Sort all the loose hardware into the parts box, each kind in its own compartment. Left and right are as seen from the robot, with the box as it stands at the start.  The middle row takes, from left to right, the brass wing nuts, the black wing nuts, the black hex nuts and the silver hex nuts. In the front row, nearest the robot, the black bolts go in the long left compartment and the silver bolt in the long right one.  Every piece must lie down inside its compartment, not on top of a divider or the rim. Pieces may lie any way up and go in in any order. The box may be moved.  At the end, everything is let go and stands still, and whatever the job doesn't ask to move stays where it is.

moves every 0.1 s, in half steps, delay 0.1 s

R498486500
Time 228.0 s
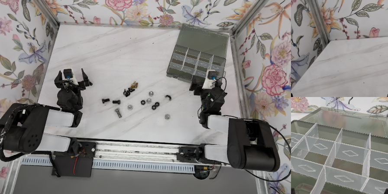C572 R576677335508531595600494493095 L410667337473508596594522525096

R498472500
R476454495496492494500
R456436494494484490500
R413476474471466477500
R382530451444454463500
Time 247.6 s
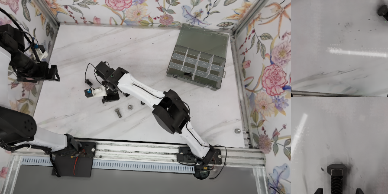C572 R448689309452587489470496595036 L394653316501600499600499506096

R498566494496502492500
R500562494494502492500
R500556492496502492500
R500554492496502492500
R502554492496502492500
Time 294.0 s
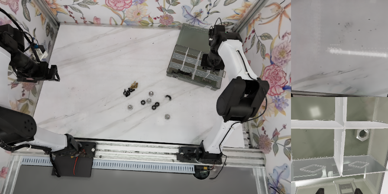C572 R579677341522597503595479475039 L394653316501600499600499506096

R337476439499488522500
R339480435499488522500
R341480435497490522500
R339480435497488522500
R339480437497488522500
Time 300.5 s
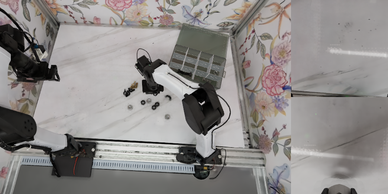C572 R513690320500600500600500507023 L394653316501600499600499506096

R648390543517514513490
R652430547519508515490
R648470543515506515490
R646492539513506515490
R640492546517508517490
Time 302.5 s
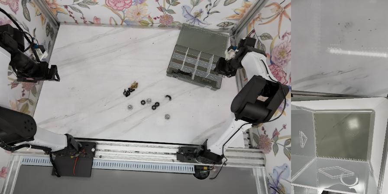C572 R600691350488596525593520470023 L394653316501600499600499506096

R486510509504500506490
R486508507504500506490
R484508507504500506490
R486508507504500506490
R484508505504500506490
R486506503502500506490
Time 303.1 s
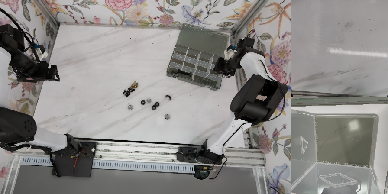C572 R599692350487596526593521471023 L394653316501600499600499506096

R490502502
R496498504
hold
hold
hold
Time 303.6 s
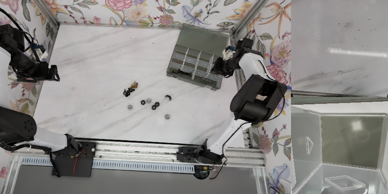C572 R598692351485595527593523471023 L394653316501600499600499506096

hold
R500500500500500500514
R502500500500500500506
hold
hold
hold
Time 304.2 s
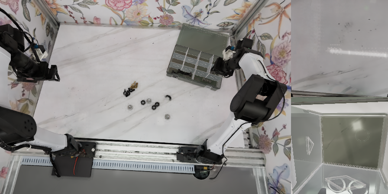C572 R598692351485595527593523471029 L394653316501600499600499506096

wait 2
R502486496
R504474494
R505430486
R509388480
R505374480
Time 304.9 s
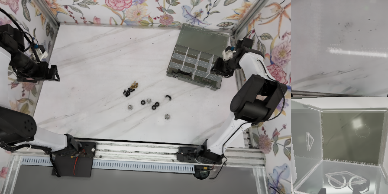C572 R598690350484596524593523470029 L394653316501600499600499506096

R503376476504498496500
R478412453502496494500
R457444438496494490500
R424470405489490488510
R397478389487488485510
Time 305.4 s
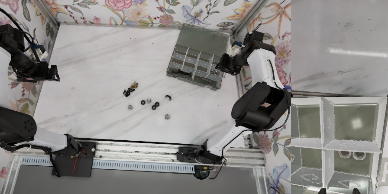C572 R594677342485596523593521471032 L394653316501600499600499506096

R380478377487486485506
R382474379489488482500
R388474381491492482500
R390482377487494483500
R392488373485496483500
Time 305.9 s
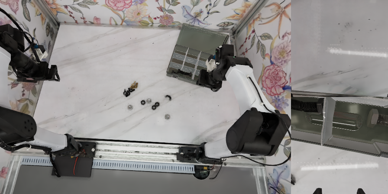C572 R565676318489599512598513484038 L394653316501600499600499506096

R394490373485498483500
R394496375487496483500
R392504379491496484500
R409520396493496486500
R428534415495498488500
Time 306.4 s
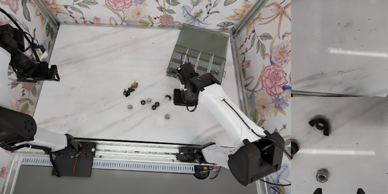C572 R537677294494600502600506498038 L394653316501600499600499506096

R461534444498502490500
R478528467502502492500
R493518484504502492500
R502514490502500492500
R508508496502500492500
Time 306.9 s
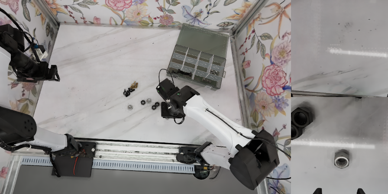C572 R530683286497600498600503501038 L394653316501600499600499506096

R512506497504502492500
R512502497504500494500
R514502497504500494500
R514500499504500494500
R514498499504500494500
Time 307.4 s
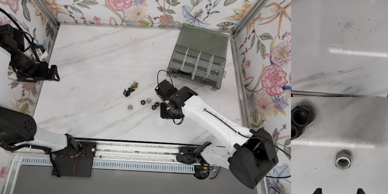C572 R530684285498600498600502500038 L394653316501600499600499506096

R510498500504500494500
R508496500
R506496498
R504496498
hold
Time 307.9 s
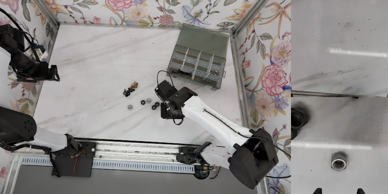C572 R532684286501600500600499501038 L394653316501600499600499506096

hold
hold
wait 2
R494518506502502504500
R489536513504504506500
R487554513504506506500
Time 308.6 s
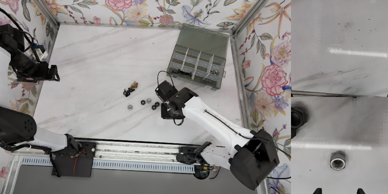C572 R532685285501600500600499500038 L394653316501600499600499506096

R485564515504506506500
R487564513502504504500
R490560508500502502500
R492544506500500502500
R494534504498500500500
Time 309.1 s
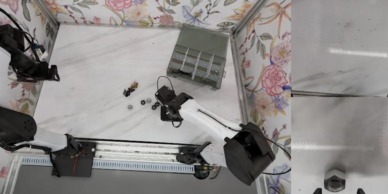C572 R532696285501600500600499498038 L394653316501600499600499506096

R494522504
R494516504
R496512502
R496512502
R496512502
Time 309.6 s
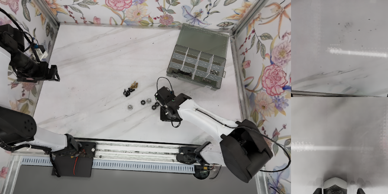C572 R532697285501600500600499498038 L394653316501600499600499506096

R498510500
R498506500
hold
hold
hold
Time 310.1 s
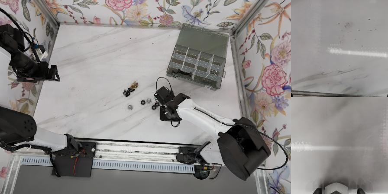C572 R532698285501600500600499498038 L394653316501600499600499506096

hold
R500500498500500500461
R500500498500500500461
R500500498500500500478
R500500498500500500478
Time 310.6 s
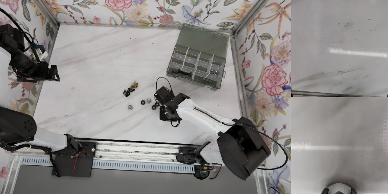C572 R532698285501600499600499498023 L394653316501600499600499506096

R500500498500500500478
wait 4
R502488500
R502476500
R517432515
R529386531500504500490
R559362567502508502490
R590364588500510500490
R622414588492502494490
R634454582486492491490
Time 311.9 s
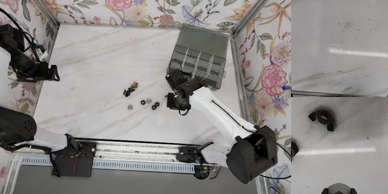C572 R543677300498600503599502486023 L394653316501600499600499506096

R632486582481492489490
R630492590486496491490
R627486598490500492490
R627482602492502492490
R627484600490504492490
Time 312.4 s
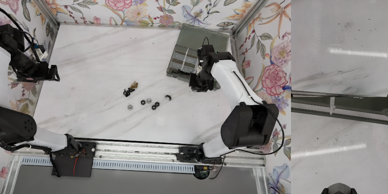C572 R569677321502600494598497479023 L394653316501600499600499506096

R626486592488506495490
R624488586488508495490
R620488581488510497490
R599490572492506496490
R579494562498504496490
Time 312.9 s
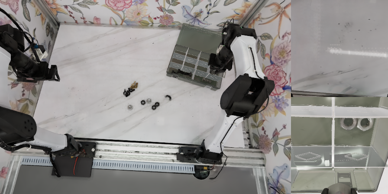C572 R593677345504600493595494469023 L394653316501600499600499506096

R550516534500500496490
R535536516504498496490
R522560497500496496490
R522570497
R522542501508498496490
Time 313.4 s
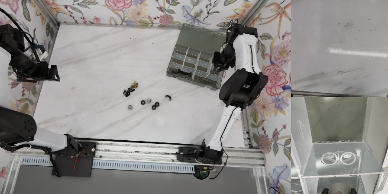C572 R598690346503599487595493468023 L394653316501600499600499506096

R522514507512498493490
R523484513514498493490
R520474509512498493490
R520468507510498496490
R518466507510498496490
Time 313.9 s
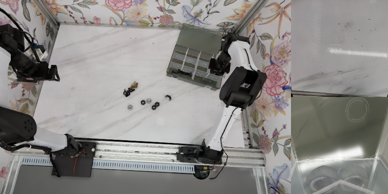C572 R598697345503599487595493469023 L394653316501600499600499506096

R518466507508498496490
R518466507510498496490
R518466507508498496490
R518466507508498496490
R516468505508500496490
R512474505506500496490
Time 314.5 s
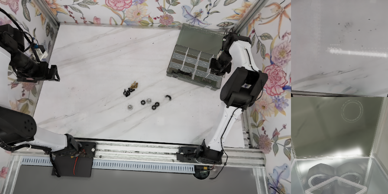C572 R599695345504599489595493469023 L394653316501600499600499506096

R506482506
R502494504
hold
R498504498
R496504498
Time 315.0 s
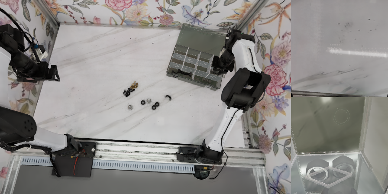C572 R601692346506599491595492469023 L394653316501600499600499506096

R498504498
R498506498
R498506498
R498506498
R498506498
R500506498
R500506500
R500506498
R498506500
R500506500
R500506498
R500506498
R498506500500500502514
R498506500500500502505
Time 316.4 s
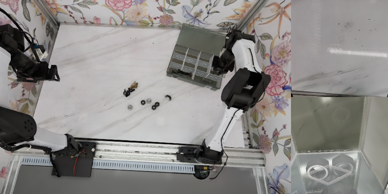C572 R600692346506599491595492469023 L394653316501600499600499506096

R498506500
R498506500
R498504500
R498504500
R498504500
R498492500
R498480500
R494440504502500500500
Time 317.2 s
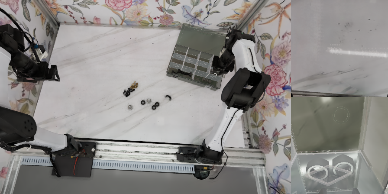C572 R600692346506599491595492469028 L394653316501600499600499506096

R492398510504500498500
R486392507506502498500
R480410493502502500500
R444456469496514504500
R418474462496524504500
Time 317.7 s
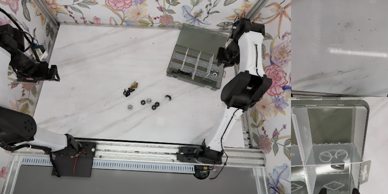C572 R599678349507600495594492467028 L394653316501600499600499506096

R382476451502530504510
R360462452510534504510
R348456451516538501506
R346456453520540501500
R349466449518542503500
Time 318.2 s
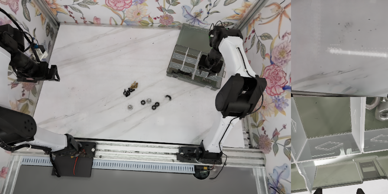C572 R571678335503599489589492455037 L394653316501600499600499506096

R351472445516542503500
R351476443516544503500
R351476443516544503500
R349476443516544503500
R351474445516544505500
